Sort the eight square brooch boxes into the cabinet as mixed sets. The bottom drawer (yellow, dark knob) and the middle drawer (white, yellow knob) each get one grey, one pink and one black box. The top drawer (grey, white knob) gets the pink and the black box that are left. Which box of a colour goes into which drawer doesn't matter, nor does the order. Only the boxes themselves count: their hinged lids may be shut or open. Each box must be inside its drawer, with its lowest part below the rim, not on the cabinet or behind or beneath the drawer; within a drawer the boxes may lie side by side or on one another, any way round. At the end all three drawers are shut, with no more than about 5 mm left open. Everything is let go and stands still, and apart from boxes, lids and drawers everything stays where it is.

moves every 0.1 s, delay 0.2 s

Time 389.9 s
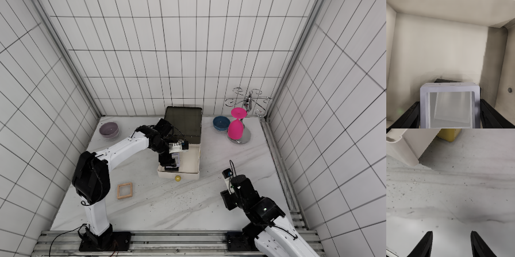C550 R534699325476577558590496543050 L475700363539592504512499401083

L501504498498501497500
L500503499
hold
hold
L500496496499501500500
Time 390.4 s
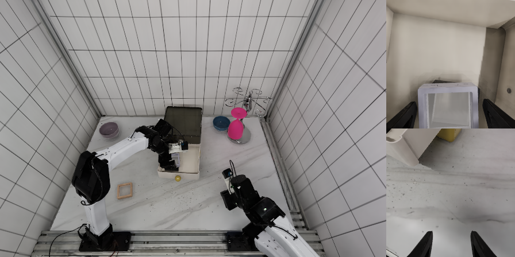C550 R534699325476577558590496543050 L475701363542591502511497401083

L498491493497501500500
L494477490497500498508
L491463489498500496509
L489449491500500493505
L492452493502500493500
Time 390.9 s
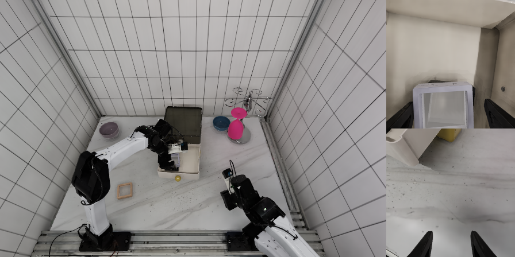C550 R534699325476577558590496543050 L475700361543590498510493401091

L483454490504499494500
L474462486505499495500
L465465483505498496500
L460480481504499500500
L460495481503499504500
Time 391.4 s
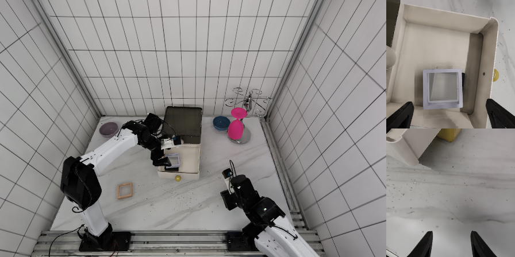C550 R534699325476577558590496543050 L467686359549587502513495401091

L460509480502500508500
L468510484501500508500
L467509486503500509500
L465510486503500509500
L459513484503499510500
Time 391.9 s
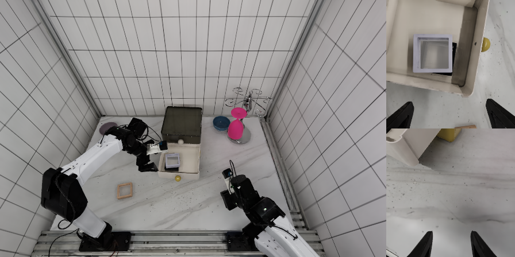C550 R534699325476577558590496543050 L454689353545589502514496401091

L466509489503499509500
L467509489504500510500
L466511488504500510500
L460515485503500511500
L466510489503500509500
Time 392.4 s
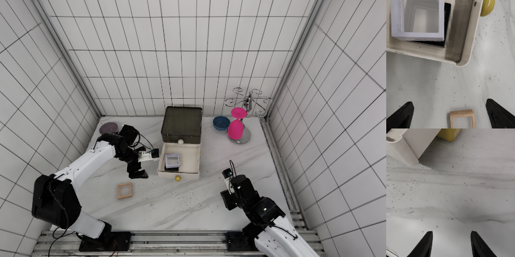C550 R534699325476577558590496543050 L442697347537593502516496401091

L467511491504500510500
L465513490504500510500
L460517488504499511500
L468511492504500509500
L472512493503500509500
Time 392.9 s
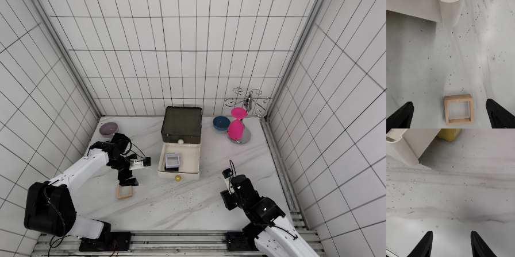C550 R534699325476577558590496543050 L429705341528596502518497402091

L477513495503500508500
L476515493502499507500
L479513493502499507500
L482509496503500506500
L485506497503500506500
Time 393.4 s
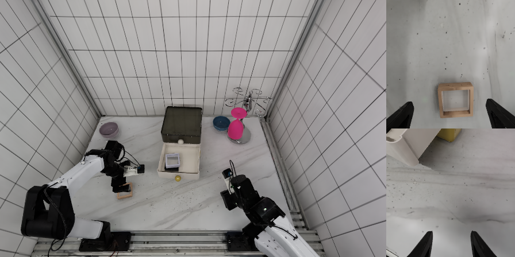C550 R534699325476577558590496543050 L420712338522598502520497402091

L487503497502500505500
L490502496501499504500
L491502495500499504500
L492502493500498503500
L492503492499498503500
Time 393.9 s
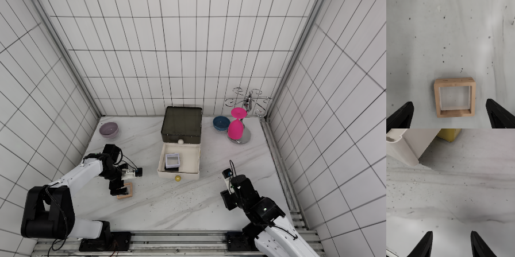C550 R534699325476577558590496543050 L418716337520598502520498402091

L492501493499498503500
L494499495500499503500
L494497497501499503500
L495497497500500503500
L495496497501500503500
